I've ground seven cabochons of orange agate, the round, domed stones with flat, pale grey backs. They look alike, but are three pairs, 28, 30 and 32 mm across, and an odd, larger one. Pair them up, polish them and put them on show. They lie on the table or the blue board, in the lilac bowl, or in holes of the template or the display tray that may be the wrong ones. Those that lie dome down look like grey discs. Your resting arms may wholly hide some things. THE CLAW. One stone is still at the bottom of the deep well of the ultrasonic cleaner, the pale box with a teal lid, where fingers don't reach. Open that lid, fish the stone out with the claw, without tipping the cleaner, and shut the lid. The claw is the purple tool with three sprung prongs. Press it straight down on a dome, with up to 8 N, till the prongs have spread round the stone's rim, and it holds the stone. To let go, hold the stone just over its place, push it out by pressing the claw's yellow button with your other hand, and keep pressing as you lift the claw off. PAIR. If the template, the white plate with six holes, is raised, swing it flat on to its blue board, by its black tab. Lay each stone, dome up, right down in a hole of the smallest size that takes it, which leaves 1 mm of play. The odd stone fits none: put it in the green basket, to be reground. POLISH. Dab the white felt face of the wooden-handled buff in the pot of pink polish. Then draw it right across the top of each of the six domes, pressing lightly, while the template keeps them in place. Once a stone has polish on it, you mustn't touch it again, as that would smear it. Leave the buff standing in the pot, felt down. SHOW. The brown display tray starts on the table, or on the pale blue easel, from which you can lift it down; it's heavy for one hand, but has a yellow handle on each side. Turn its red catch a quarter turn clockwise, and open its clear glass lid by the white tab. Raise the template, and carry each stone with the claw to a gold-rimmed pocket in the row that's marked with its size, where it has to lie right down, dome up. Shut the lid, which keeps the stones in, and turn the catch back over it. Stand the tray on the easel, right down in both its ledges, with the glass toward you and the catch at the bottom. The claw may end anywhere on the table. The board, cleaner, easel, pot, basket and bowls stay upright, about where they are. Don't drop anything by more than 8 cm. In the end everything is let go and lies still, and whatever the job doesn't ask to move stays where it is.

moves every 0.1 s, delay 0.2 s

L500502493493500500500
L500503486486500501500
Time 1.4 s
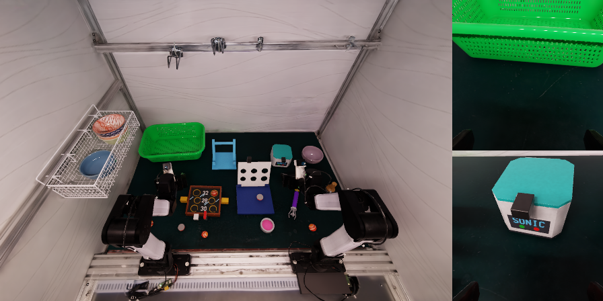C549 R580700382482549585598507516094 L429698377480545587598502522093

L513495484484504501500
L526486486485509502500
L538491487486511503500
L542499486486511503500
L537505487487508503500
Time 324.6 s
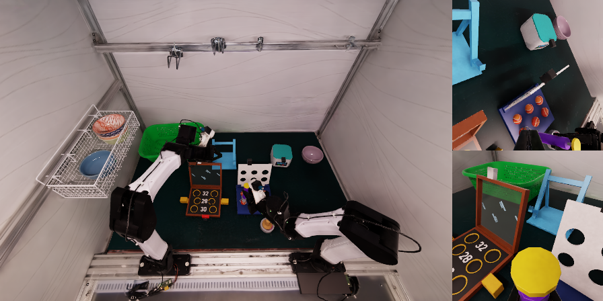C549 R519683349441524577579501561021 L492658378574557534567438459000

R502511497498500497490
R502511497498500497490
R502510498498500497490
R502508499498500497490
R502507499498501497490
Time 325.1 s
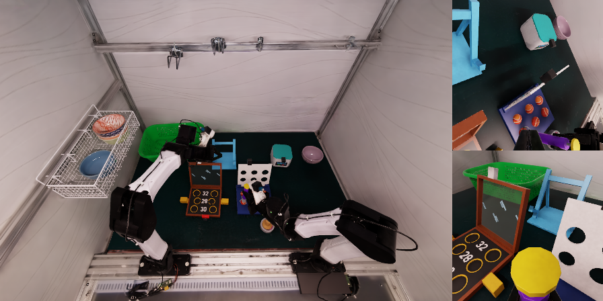C549 R519684348440524577579501561021 L492658378574557534567438459000

R501503500
R501503500
R501503500
R501502500
R501502500
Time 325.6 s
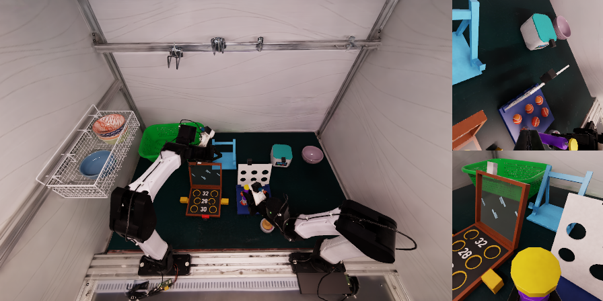C549 R519685348441525577579501561021 L492658378574557534567438459000

R501503500
R501502500
R501502500
R501502500
R501502500
hold
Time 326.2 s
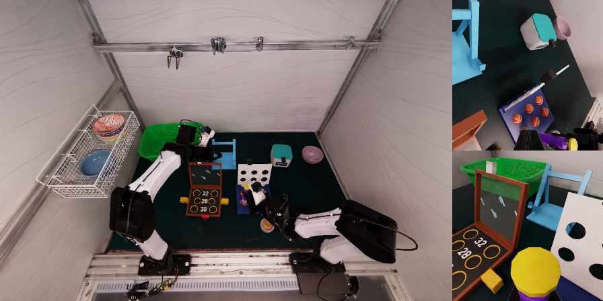C549 R519685348441526577580501561021 L492658378574557534567438459000

R499491502502500503490
R497480505504501506490
R497479506504501505490
R497477506503500505490
R497471504503500504490
R496465502503499504490
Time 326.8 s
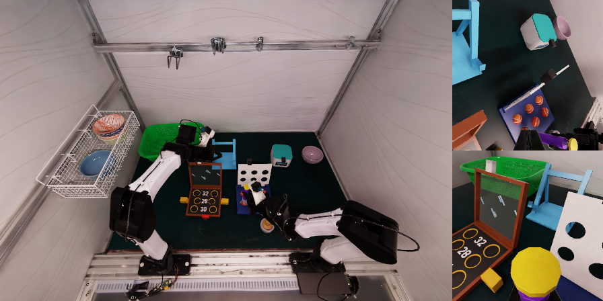C549 R519685348442527577580500561021 L492658378574557534567438459000

R495460501503499505490
R496454503504500506490
R494457504505500508490
R493463505506500509490
R492469505506500509490
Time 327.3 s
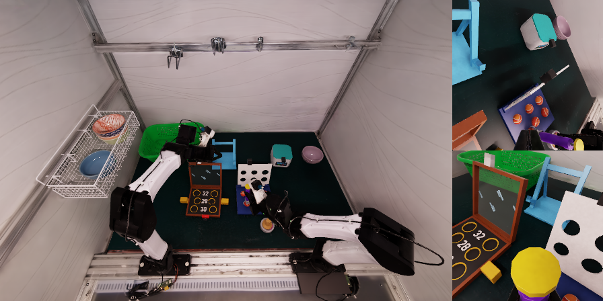C549 R521682347444534575580498561021 L492658378574557534567438459000

R491468506507500510490
R490465507508500511490
R490463507508500512490
R490464507508500512490
R492468506507500511490
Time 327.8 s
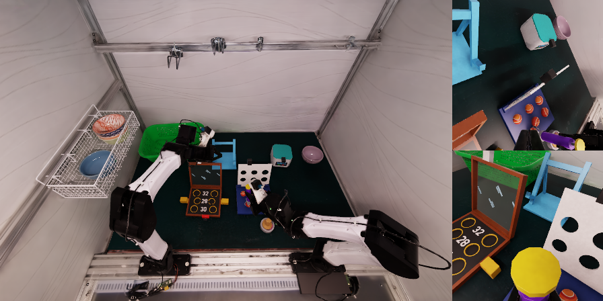C549 R521682347445537575580497561021 L492658378574557534567438459000

R494474504506500509490
R496481503505500507490
R497487502503500505490
R499493501502500503490
R499497500
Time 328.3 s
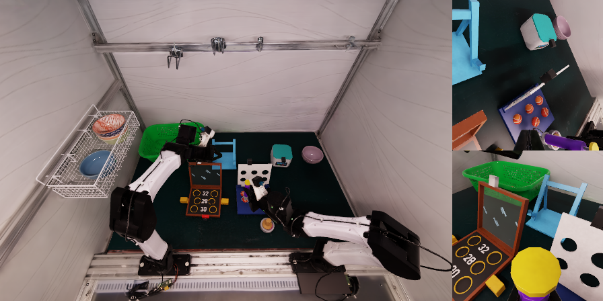C549 R519674348442527577580500560021 L492658378574557534567438459000

hold
hold
R501502500
R501502500
R500502500
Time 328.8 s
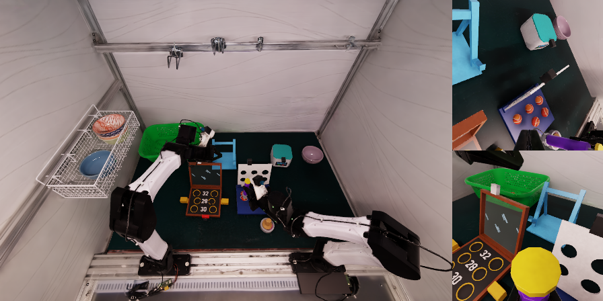C549 R519673348441525577580501560021 L492658378574557534567438459000

R500502499
R501502500
R501502500
R500502500
R486497501
R472493502
R460489503
R470496503
R473503504498502498490
R470508505497502497490
R461508505497502497490
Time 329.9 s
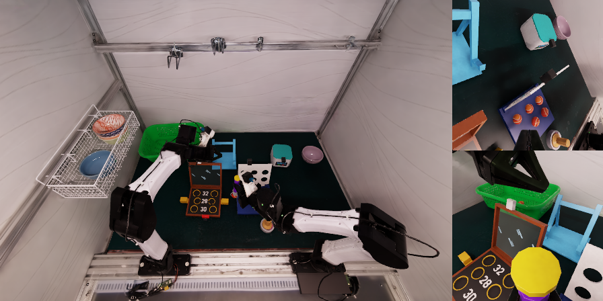C549 R507667349439522576579502562021 L492658378574557534567438459000

R470507503498501498490
R471508503
R469510504498502498490
R459510505498502498490
R468510503498502498490
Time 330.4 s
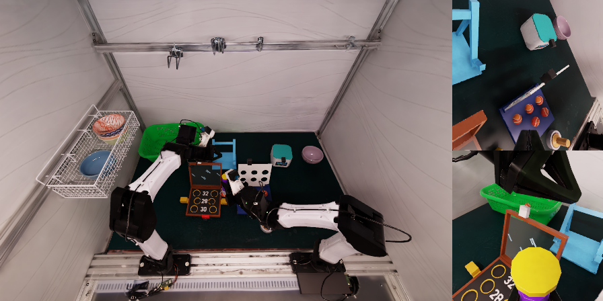C549 R494667350440523576578501562021 L492658378574557534567438459000

R470512503498502498490
R469514504498502497490
R463515504498502497490
R460520503498501497490
R460524503498501497490
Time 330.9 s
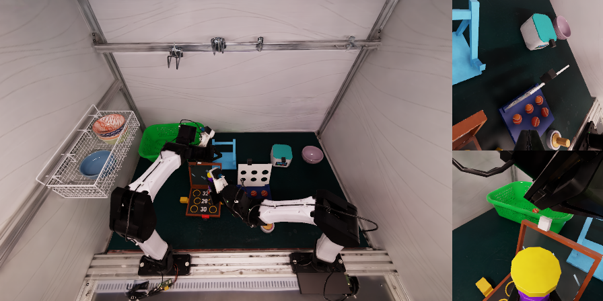C549 R479666352440523576579502562021 L492658378574557534567438459000

R472523503498501496490
R478528501498502496490
R482532499498502496490
R485532498499502497490 L488501491500499500500
R489532497499501497490 L476502483500498500500
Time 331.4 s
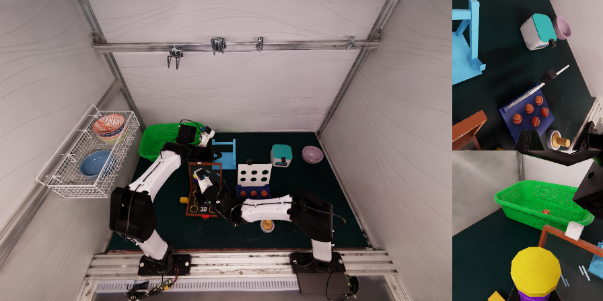C549 R465670353440523576579502562021 L492658378574557534567438459000

R495526497 L465501475500497500500
R497518498 L462497471501498499500
R497516499 L464496469502499499500
R498517498 L466500468
R499518499 L467503467499501500500
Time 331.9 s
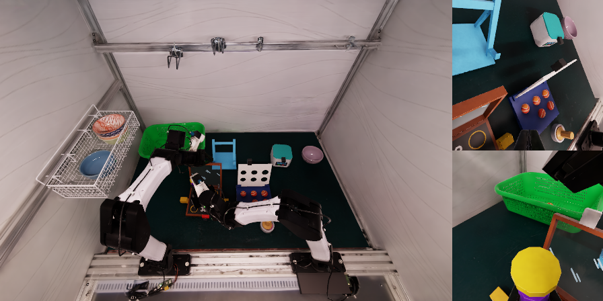C549 R462677352440525576579501561021 L481659373572558538569438463000

R500517499 L467504466499501499500
R500516499 L473504469
R500516499 L475503469499502499500
R500516499 L479503471
R500516499 L482503472499502499500
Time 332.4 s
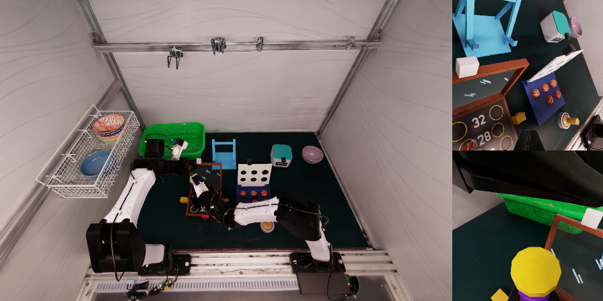C549 R461677352440524577579502561021 L465659363570558542571439466000

R500515499 L487505473498502499500
R501510499 L493505475498502498500
R501505499 L496505478499502498500
L502505482499503498500
R501501499 L507505486499503498500
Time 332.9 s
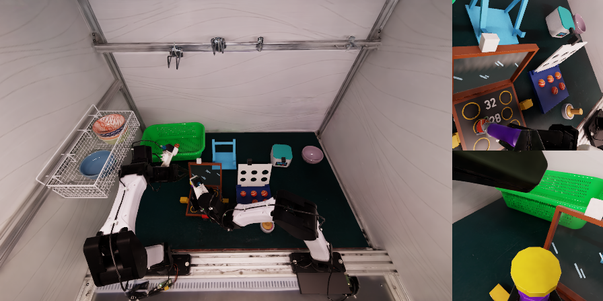C549 R461681351441525577579501561021 L457661356568559544573439468000

R502502500 L511504490499503497500
R501502500 L512505491499502497500
L511502493
L510501495
L509500497
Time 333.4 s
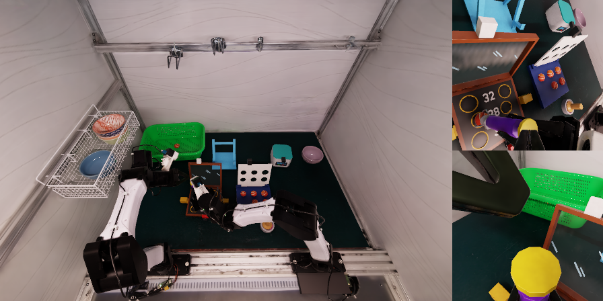C549 R461681351441525577580501561021 L459663353569559542572439467000

L507501497
L505501497
L504500497
L504500497
L504500497
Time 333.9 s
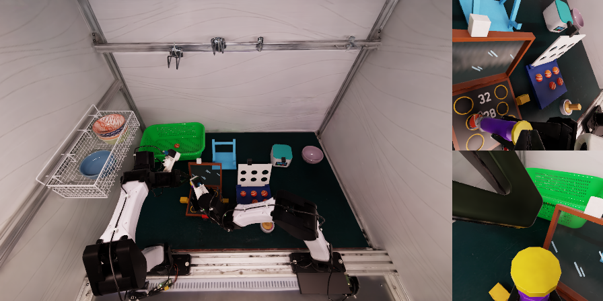C549 R461681351441525577580501561021 L460663353570558542571438467000

L503501496
L502500497
L502500498
hold
hold
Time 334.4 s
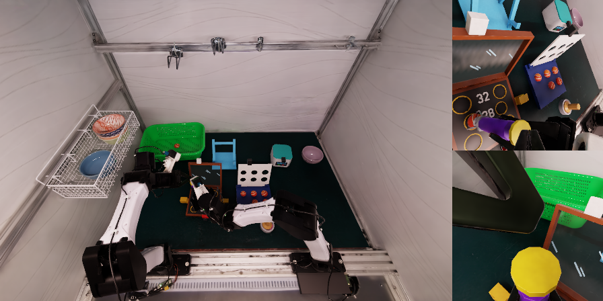C549 R461681351441525577580501561021 L461663352570557542571438467000

hold
hold
R500500499 L504505498
R499501498 L508510497
R499502498 L508509497
R499503498 L503506502502500501500
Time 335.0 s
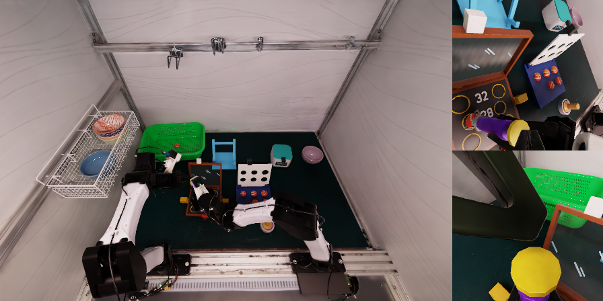C549 R461681351441525577580501561021 L462665351571557541570437467000

R498504498500500501490 L498504507503499501500
R498506498 L497507506503499502500
R499508498 L498509505
R499509498 L498510503500499501500
R500509498 L498510502
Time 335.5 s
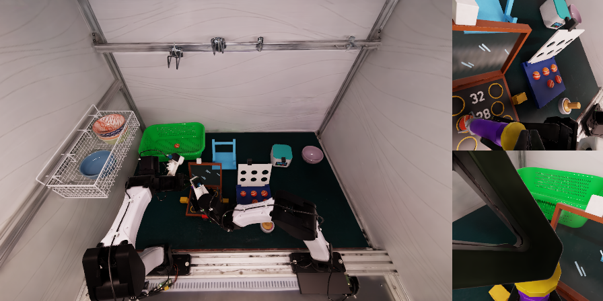C549 R461682351441525577580501561021 L464668351572556541570437465000

R500509498 L498509501
R501507498 L498509501
R500504498 L498507502499499502500
R500502498 L497507503
R500502498 L497507503
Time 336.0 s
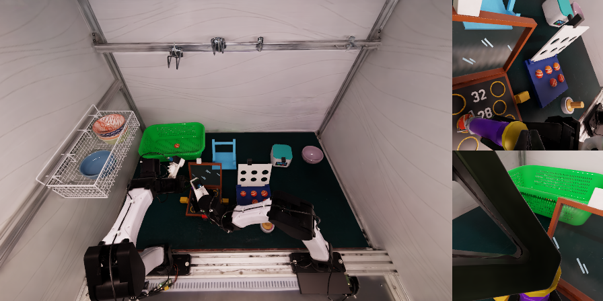C549 R461684351441525577580501561021 L464671350572556541569437466000

R500503498 L497508503
R500502498 L497507502
L497506502
L497505503
L497505502
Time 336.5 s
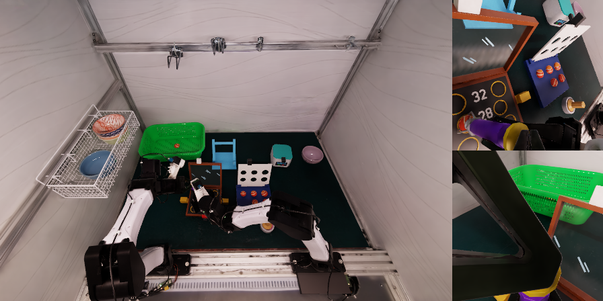C549 R461685351441525577579501561021 L464671350572556541569437466000

L497505502
L497505502
L497505502
L498504502
L499502501
R500498501
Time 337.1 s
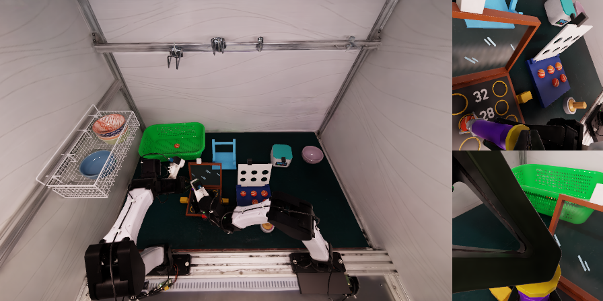C549 R461685351441525577579501561021 L463672351571557541570437466000

hold
R500498500
hold
R500495503 L500496501
R501491506 L501491503501500499500
R501492507 L501492503
R501493506 L501494503
R500493504 L501497503
R500495503 L501500502
R499495501 L501500502
R498495499
R499496500
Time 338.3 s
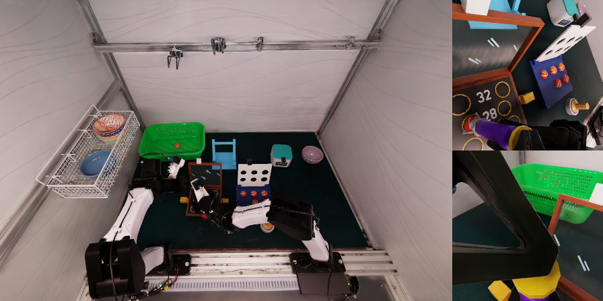C549 R461686351441525577580501561021 L463673352570558542571438466000

R500495502
R500495503
R500495503
R500495503
R500496502
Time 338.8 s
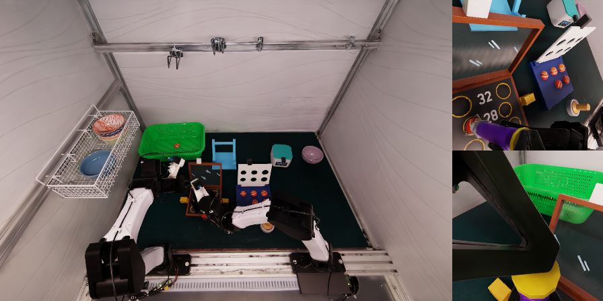C549 R461686351441525577580501561021 L463673352570557543571438466000

R499496501
R499495500
R498496499
R498496499
R499496500
R499496500
R499496500
R498495499 L500500499499500500500
R498493498 L499500499
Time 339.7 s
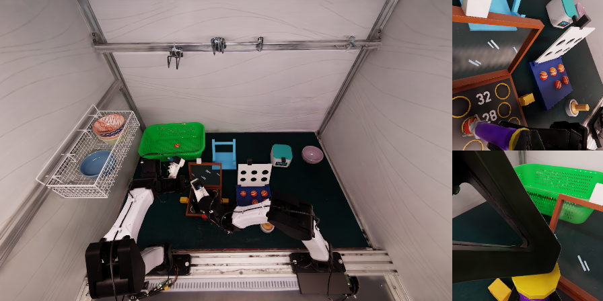C549 R461686351441525577580501561021 L463673352571557542571438466000

R499490498 L499501499
R499487499 L498501498
R500483500 L498497498
R500480500 L498492498
R500478500 L499488499
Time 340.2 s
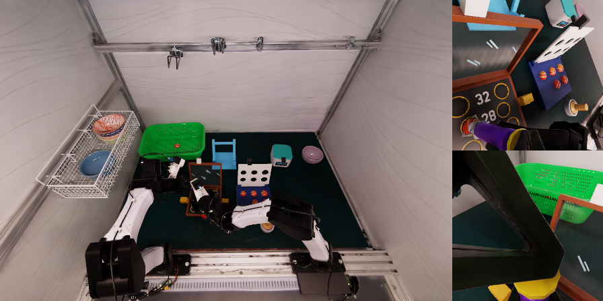C549 R461685351441526577579501561021 L463673352571557542570437466000

R500480500 L498483500
R500484500 L498485501
R500487500 L497488501
R500491501 L498492501
R500492501 L497493502
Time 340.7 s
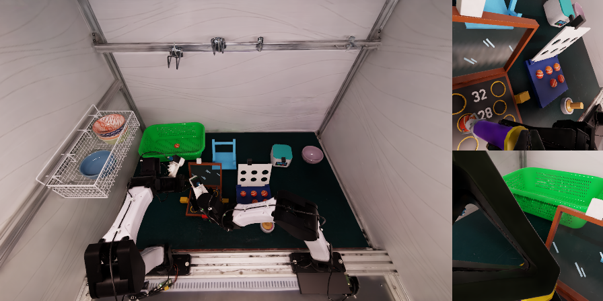C549 R461680351441526577579500561021 L464670351571557540570436468000

R500491501 L498492503503499502500
R500491500 L497492503503499502500
R500491500 L498492503503500502500
R500493500 L497494503503499502500
R500496500 L498496502
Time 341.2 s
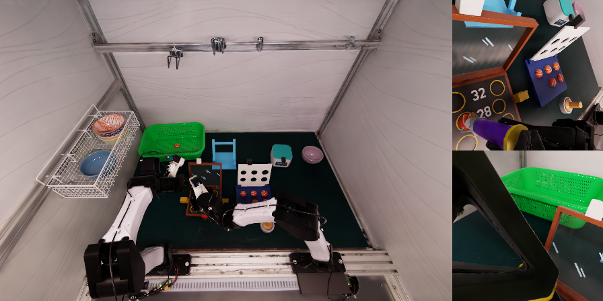C549 R461679351441526577579501561021 L464669351571557540570436468000

hold
hold
hold
hold
hold
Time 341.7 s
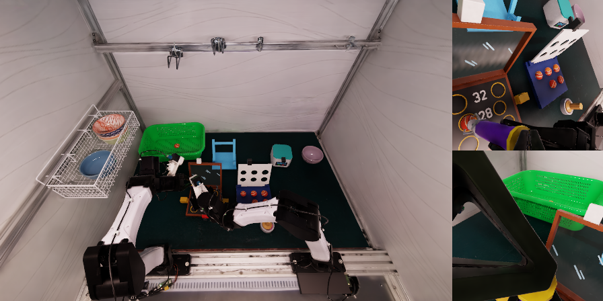C549 R461678351441526577579501561021 L463668351570558542571437467000

hold
R500501501 L498487501
R500503500 L496473502501501500500
R514497501500499500490 L484468503
R528493502500498499490 L473473503
R539491502500496498490 L469484500495501498500
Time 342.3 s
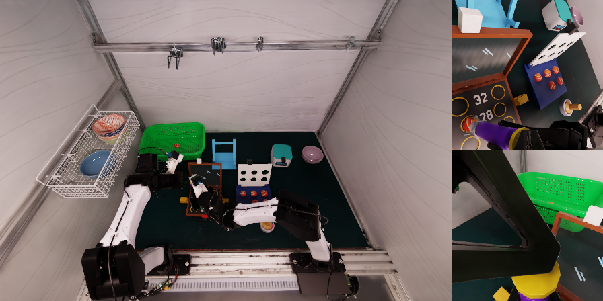C549 R461677351440524577579502561021 L462663352569557544572440465000

R544494504500497497490 L484494495494503496500
R543501503499497496490 L498498491495504495500
R542510499499496495490 L507500490496504494500
R529516497498496494490 L506498494497503494500
R530517497498496493490 L505497496498502494500
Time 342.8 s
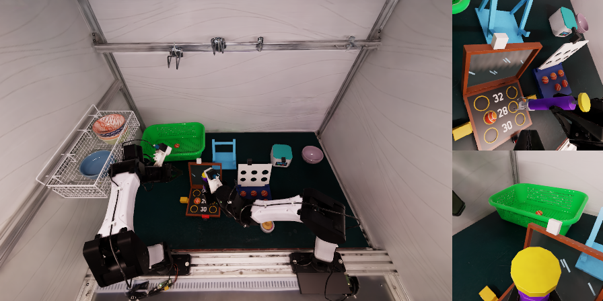C549 R478668353439521577579504561021 L452657354567560544574442467000

R533517498498495494490 L504497498499502495500
R542518498498495493490 L503498499499501496500
R531517499498497494490 L502498500499500497500
R529516498498496494490
R532519496497495493490
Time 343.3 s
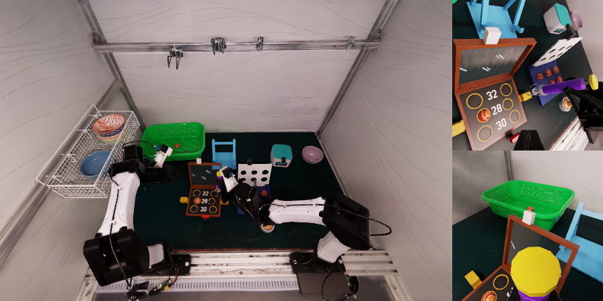C549 R492667354439522576578503562021 L453657353570558542571439466000

R541523495496494492490
R532521497496496493490
R530523496496495492490
R532528494495494491490
R540532493494493490490
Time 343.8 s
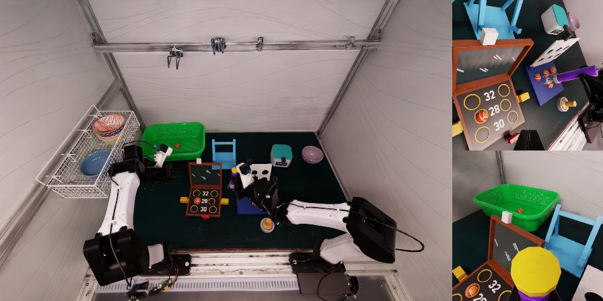C549 R506664356438519576578503563021 L454656353571557542571438466000

R530529495494495491490
R528527494494495492490
R529530493494494492490
R536533493493494492490
R540530497495496493490
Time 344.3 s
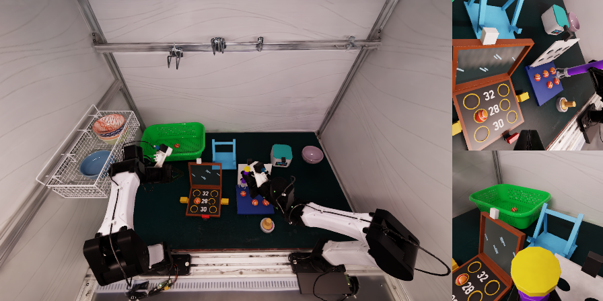C549 R519663357437519575576502564021 L454656353571557542571437467000

R537527497496495495490
R526529495495495495490
R523530496495496495490
R519529497496497496490
R517529498496497496490
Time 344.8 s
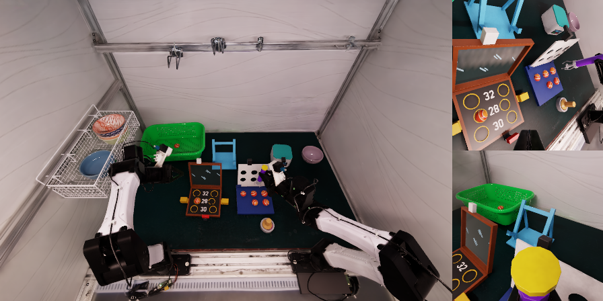C549 R536664360439518577579500562021 L454656353571557542570437467000

R514529499496498497490
R508527499496498497490
R505529498496498497490
R504530498495499497490
R503531497493499497490
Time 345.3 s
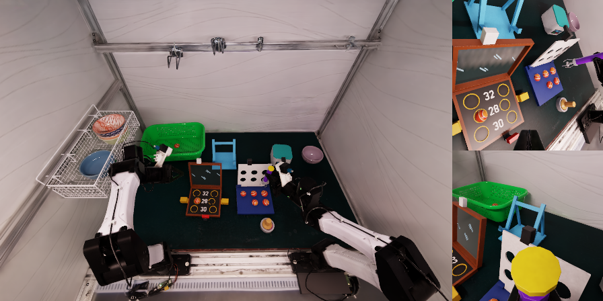C549 R543667361440517578579499561021 L454656353571557542570437467000

R502531497492499496490
R502531497492499496490
R502534496491499496490
R503535496490499496490
R502532495491499496490
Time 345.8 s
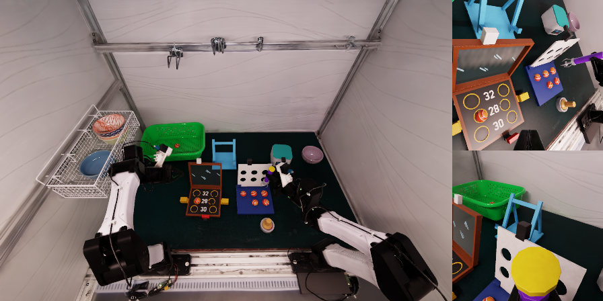C549 R545669362441517579580499560021 L454656353570557542571437467000

R501529495492499496490
R500528494492498496490
R500528494492498496490
R500528494492498496490
R500528494492498496490
R500524495493499497490
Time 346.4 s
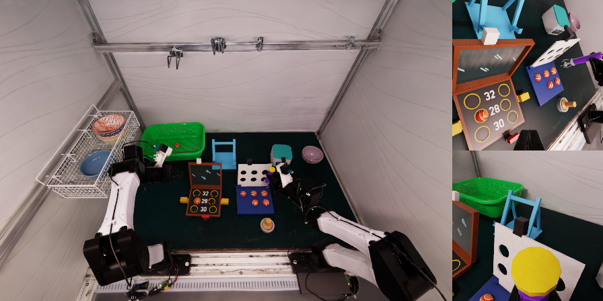C549 R545671362442519579580499560021 L453656353570558542571437467000

R500516497495499498490
R500508498
R500504499
hold
hold
